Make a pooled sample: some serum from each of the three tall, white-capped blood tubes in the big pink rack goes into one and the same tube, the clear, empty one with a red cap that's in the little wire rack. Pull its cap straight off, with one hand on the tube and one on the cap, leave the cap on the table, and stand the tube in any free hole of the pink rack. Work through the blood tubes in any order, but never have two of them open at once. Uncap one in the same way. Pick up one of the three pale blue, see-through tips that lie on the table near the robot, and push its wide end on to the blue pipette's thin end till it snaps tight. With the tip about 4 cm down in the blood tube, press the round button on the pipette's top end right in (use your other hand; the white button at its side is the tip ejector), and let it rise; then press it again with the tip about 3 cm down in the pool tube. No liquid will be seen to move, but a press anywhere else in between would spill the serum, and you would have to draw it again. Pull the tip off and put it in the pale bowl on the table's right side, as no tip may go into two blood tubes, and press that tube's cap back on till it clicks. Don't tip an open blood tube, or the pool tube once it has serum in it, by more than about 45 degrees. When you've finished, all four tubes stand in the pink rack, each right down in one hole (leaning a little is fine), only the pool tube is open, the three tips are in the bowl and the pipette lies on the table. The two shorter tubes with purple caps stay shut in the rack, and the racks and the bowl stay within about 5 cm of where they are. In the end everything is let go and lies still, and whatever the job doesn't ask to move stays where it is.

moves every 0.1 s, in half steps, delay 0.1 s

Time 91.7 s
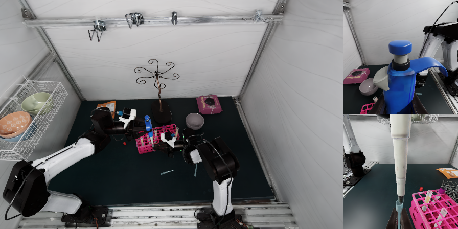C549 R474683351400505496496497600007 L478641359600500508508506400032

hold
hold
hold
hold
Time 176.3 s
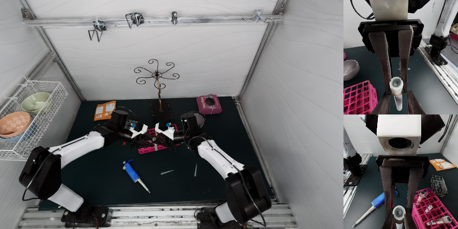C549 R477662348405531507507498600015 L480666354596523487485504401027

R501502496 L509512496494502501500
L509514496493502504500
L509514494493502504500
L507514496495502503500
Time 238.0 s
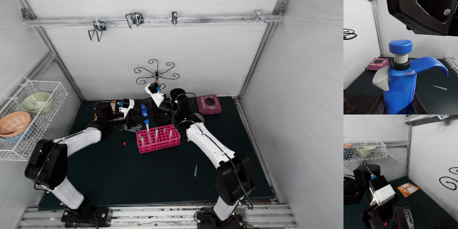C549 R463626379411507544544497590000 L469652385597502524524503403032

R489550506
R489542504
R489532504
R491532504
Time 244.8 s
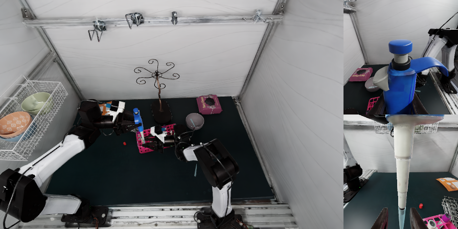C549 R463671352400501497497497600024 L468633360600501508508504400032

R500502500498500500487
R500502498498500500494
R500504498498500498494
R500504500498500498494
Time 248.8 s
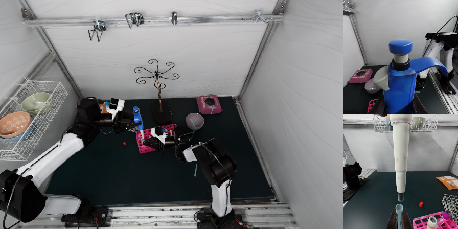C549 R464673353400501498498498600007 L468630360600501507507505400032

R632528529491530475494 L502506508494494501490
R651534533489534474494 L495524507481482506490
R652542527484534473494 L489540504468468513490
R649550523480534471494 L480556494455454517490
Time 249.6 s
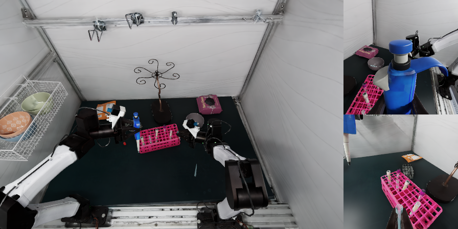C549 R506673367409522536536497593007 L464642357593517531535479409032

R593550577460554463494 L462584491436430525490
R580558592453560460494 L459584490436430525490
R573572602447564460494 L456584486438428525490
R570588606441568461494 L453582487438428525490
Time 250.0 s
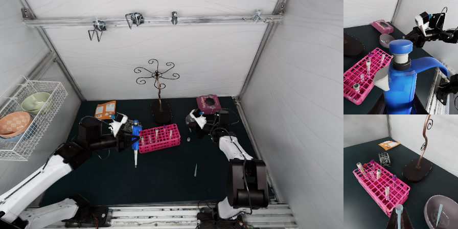C549 R518672382426540555559498581007 L460654353578541547562459433032

R568594603437570462494 L452578485440428524490
R564584604442570463494 L450570486442428524490
R564576604445568462494 L454562485445428523490
R554582587455558468494 L458554486445428523490
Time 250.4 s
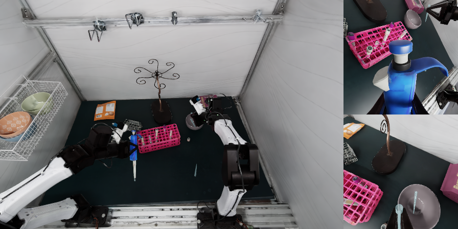C549 R524677403453562563581501559007 L455669347555567549583454469032

R546592568462548475494 L458552484447428523490
R535618534468532482494 L458552482447430523490
R526628515475520489494 L457554478448430525490
R515630505480512492494 L458556474446432525490
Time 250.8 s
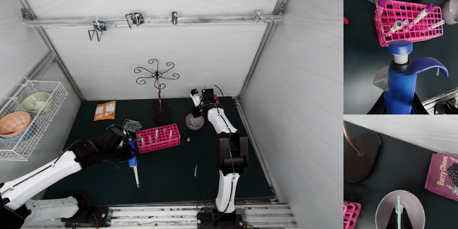C549 R528684417474573563591497541007 L451679343532586540592461510032

R509626504485506495494 L460556471446434525490
R503618504487504496494 L462554473448436525490
R502608502489502496494 L464554475448438525490
R504584497491502498494 L473558479455446521490
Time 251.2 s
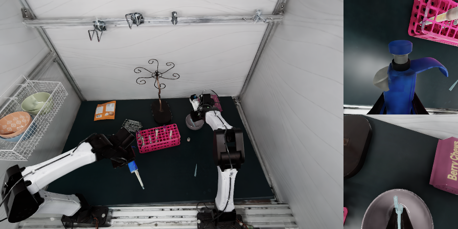C549 R528697418477577560592498539007 L448690339512597520587480546032

R504562497491502498494 L477564486463452518490
R505550495491502498494 L479580486474466513490
R505548493491502498494 L481594485482478512490
R505550493491502498494 L481596485487488509490
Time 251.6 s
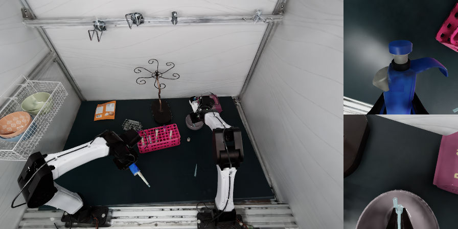C549 R528700419477576560592498539007 L446701338502600504576496565032

R505550493491502498494 L486584493493494507490
R504548491489502498494 L492560500499496504490
R504538489491502498494 L494546499
R503516493 L492528500
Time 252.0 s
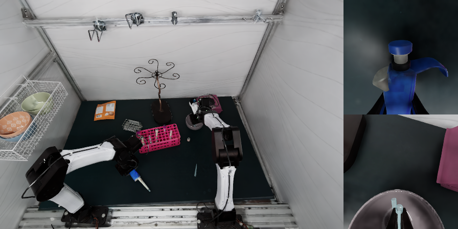C549 R529705418478578558592498538007 L444714336500600499574500568032

R501502496 L489516496499498506490
R500494500 L489506496497498507490
R500494500 L486506493496498509490
R498494500 L484504491496498509490
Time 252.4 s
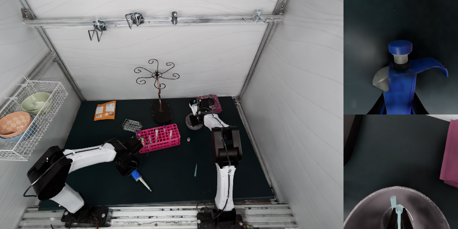C549 R529707418478579557593498538007 L445716337502600501573498568032

R500494500 L484504491496498509490
R498494500 L484502491496498509490
R500494500 L484502491496500509490
R500494500 L486502493498500509490
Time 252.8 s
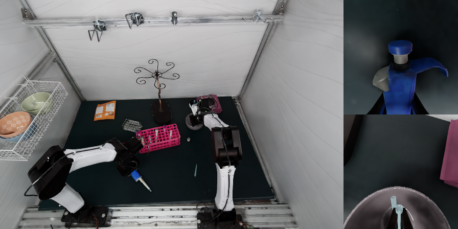C549 R529707418478579557593498538007 L445717336501600500573500568032

R500494500 L491500498
R500494500 L496498499
R500494500
R500494500
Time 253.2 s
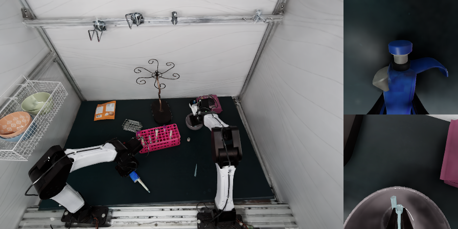C549 R529707418478579557593498538007 L443717335497600499573503569032

R500496500 L504498501
R500496500 L504498501
R500496500 L503498504
R500496500 L503498504
R500496500 L503498504
R500496500 L502498502
R500496500
R500496500
R500496500500498500516 L502500500500500498534
R500496500500500500516 L502500502500500498534
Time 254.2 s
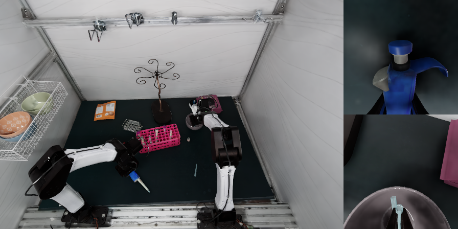C549 R529707418478579557593498538008 L443717335497600499573503569034

R500496500500500500513 L502500500500500498529
hold
hold
R500496500
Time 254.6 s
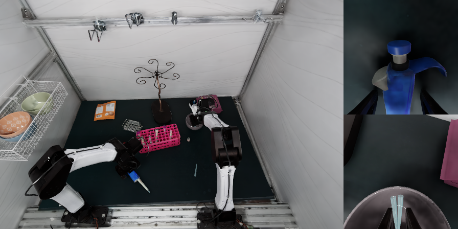C549 R529707418478579557593498538021 L443717336497600499573503569064

R500496502
R500496502
R500496500 L497500496498500500500
R500498498498498500500 L494500491496500503500
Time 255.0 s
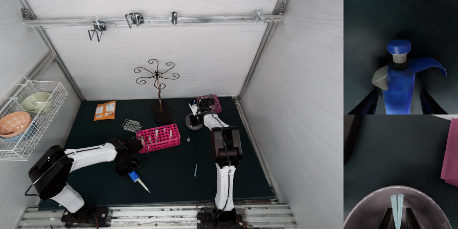C549 R529707417479580557593498538021 L443717335498600499573503569064

R502478489 L492476489
R505460483 L489450488495500505500
R506414489507498503500 L496414499498502502500
R505378497515496503500 L502388508504502499500
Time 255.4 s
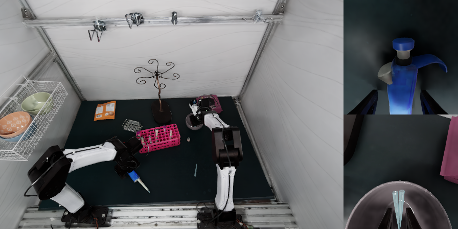C549 R529704415479580555593499538021 L443713335497600498573504569064

R495384476529488511513 L509394515516514499461
R484404452540480516513 L512412518523524504461
R477454407550472525507 L521440524536540507479
R469484388557466529500 L536456538547550509500
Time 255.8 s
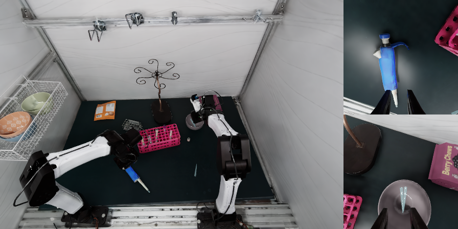C549 R527687408472571565591498542034 L447698339501600507577494564026

R468504390563464530500 L545462550557558509500
R466498403569464529500 L558458564566560503500
R477514435562470522500 L563454571569562500500
R487534456550478516500 L564454573571562500500
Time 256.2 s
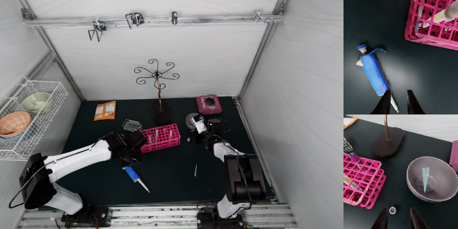C549 R524694384453553571584502554034 L454694344504596529592485537026

R500546482536486509500 L563456571573562500500
R506566491523490504500 L567454570573564500500
R509560496515494501500 L573446569575564497500
R507548496512496500500 L577438570577564497500
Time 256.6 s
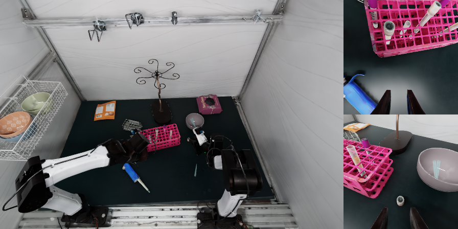C549 R524704378446542573581500559034 L462691352516584551598480502026

R505526497510496500500 L579434568578564494500
R504514497508498500500 L578432564578564494500
R504510497 L576430562576562493500
R505516495 L575430560574562491500
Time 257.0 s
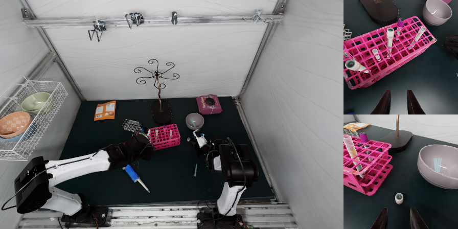C549 R524707378446538575580498559034 L472688360535567565593486465026

R505522493 L569444562564552491500
R504524491 L565464560556544493500
R502522491 L562482557542532494500
R501512496 L560492553531522492500
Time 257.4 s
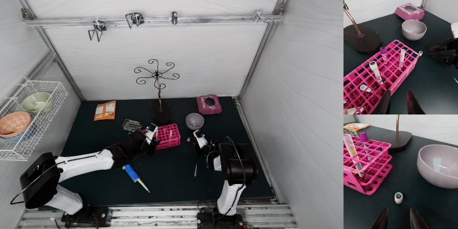C549 R525708378446538575580498559034 L480684369551551569581496442026

L558494554523514491500
L559486560518508488500
L553478559518504486500
L545478552516502487500
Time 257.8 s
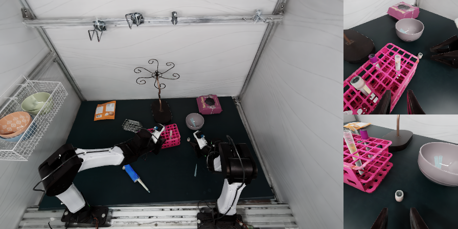C549 R525709377445538575580498560034 L486690374555550567577501437026

L530476537514502489500
L520472527512502489500
L512466520512502489500
L512466520512500489500
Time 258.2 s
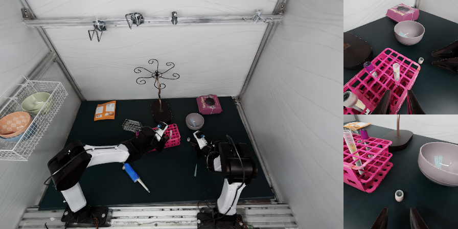C549 R525709377445538575580498560034 L491692378556548568577501436026

L512468518512500489500
L512468518512500489500
L509472516510500490500
L507482513507500493500
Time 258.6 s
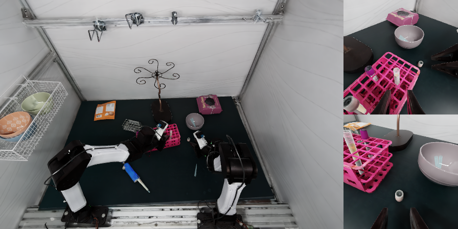C549 R525709377445538575580498560034 L491690380557545569577501436026

L504490507505500497500
hold
hold
hold
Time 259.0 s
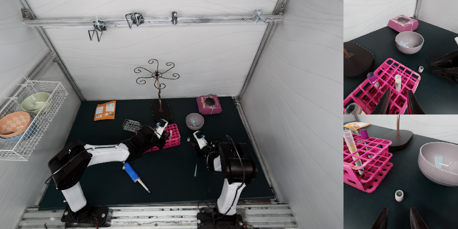C549 R525709377445538575580498560034 L492687381558541570577501436026

L499504496
L499504496
L500504498
L500504498
L500506498
L499504496
L500504498
R493508514 L505520507496500503500
R485516526 L510536518497500505500
R477520537 L518546527497502505500
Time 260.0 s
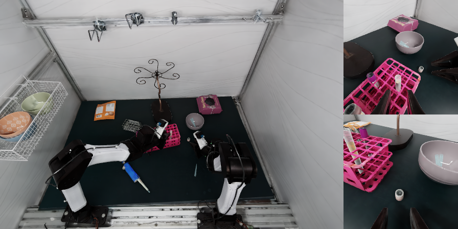C549 R525710378445539574580499560034 L492689381558542570577501436026

R470512543 L521540533
R469500541508500500500 L521522533500500500500
R473494540508502500500 L521508533
R484490530508502500500 L515496522
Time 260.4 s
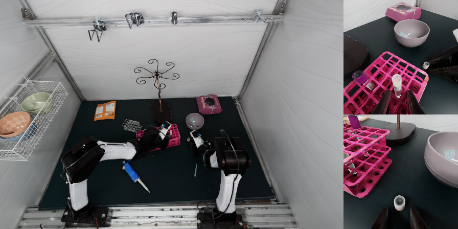C549 R521715382445540573579499561034 L495698385556546569577502436026

R489490518506502501500 L507492515
R494490509 L502492508
R495490507 L502492508
R495490507 L502492508
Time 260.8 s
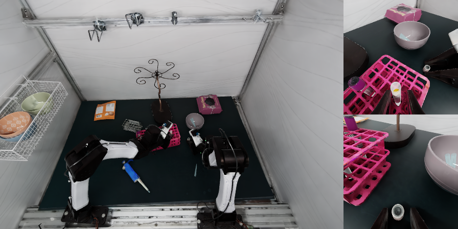C549 R520715384445540573579498561034 L497698386556546569577502436026

R493490507 L502492508
R493490507 L499494506
R495492505 L499496504
R499494504
R501496504
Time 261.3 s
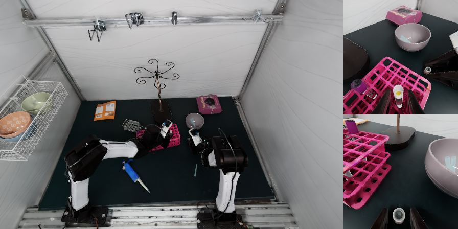C549 R519714385445538574580497560034 L497697387557545569577502436026

hold
hold
hold
hold
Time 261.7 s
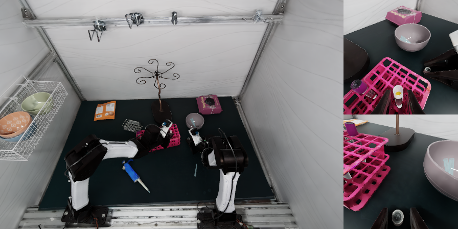C549 R520714385445538575580497560034 L497697387557545569577502436026

R500502500498500500466 L500500500500500500474
R500502500498500500466 L500500500500500500474
R500502500498500500486 L500502500500500500490
R500504498498500500487 L500502500500500500490
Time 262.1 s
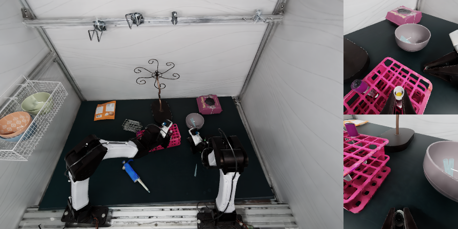C549 R520714386445538575580497560014 L497697387557544569577502436011

R500504498498500500487 L500500500500500500490
R502504498 L500500500
R502504498
R500488488494500499490 L500498500
R500472478487500498490 L500494500
R500420469490500500490 L502488500502500498490
R499374465 L502482502505500495490
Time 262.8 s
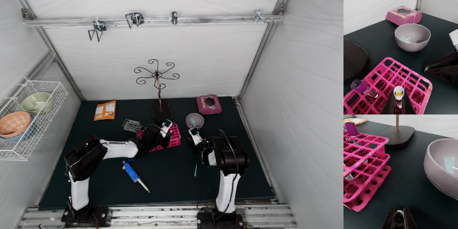C549 R520712385445540573580499560014 L497697387557544569577502436011

R492356461496496503490 L502482500509500492490
R487370456491492504490 L502482500510500490490
R474412462476480511490 L497490496512500487490
R461436467467466517490 L494500491512500487490
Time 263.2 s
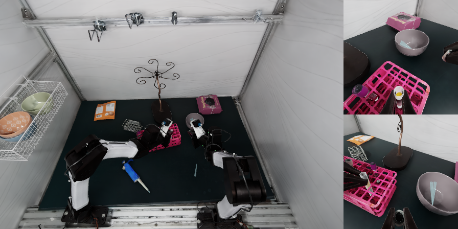C549 R519687382444536575579497561014 L498695388559540571577501436011

R449468478456454523490 L492508489512500489490
R441486479449444529490 L494512489511500492490
R441502489451446530490 L494514491507500495490
R445512491453448530490 L495514493505500497490
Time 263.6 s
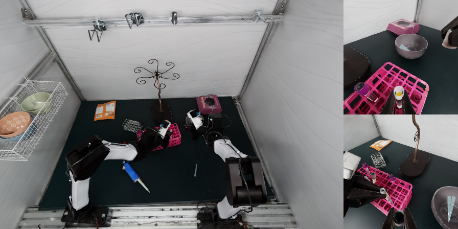C549 R512678383427540556565515574014 L497695388561532573577500436011

R448516486466460523490 L496514493
R447512488477468519490 L496518493
R452514485486478513490 L494518491
R451516487492484510490 L494518491
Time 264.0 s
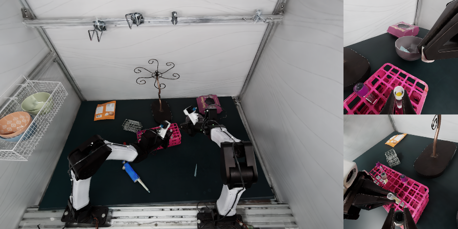C549 R506681384416541536550535579014 L497695388561529573577500436011

R467506488497490507490 L492518489
R482494493501492506490 L492518489
R493490495503494505490 L492518489
R495492495503496505490 L495516493
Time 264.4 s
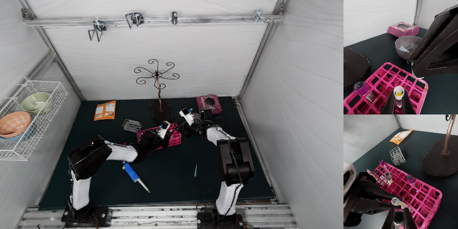C549 R501683383414540531547538580015 L497696387561529573577501436011

R497492495501496504490 L499508496
R497492495501496504490 L500504498
R496494493 L500504498
R497496495
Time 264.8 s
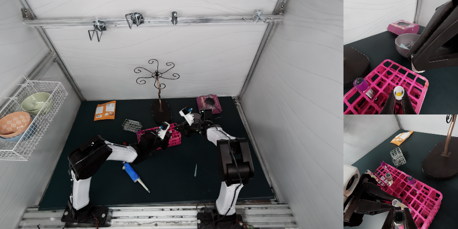C549 R501683383413539531546538581015 L496697387561530573577501436011

R499498496
hold
hold
hold
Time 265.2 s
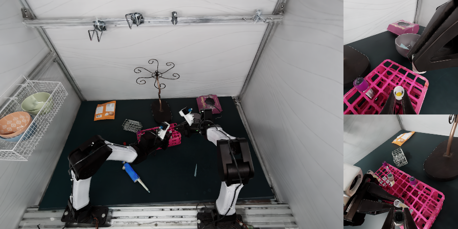C549 R501682383412538530544538581015 L496697387561530573577501436011

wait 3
R488502500500496500490
R474502503500494500490
R462504506502490500490
R453504509502488500490
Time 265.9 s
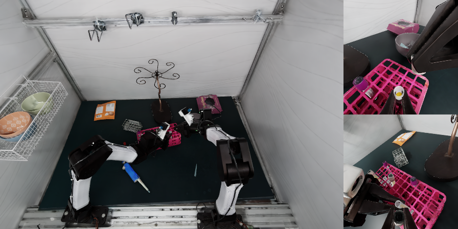C549 R500682383412538529544539581015 L496697387561530573577501436011

R463510509500490500490
R477514509498494500490
R489512506
R493506505
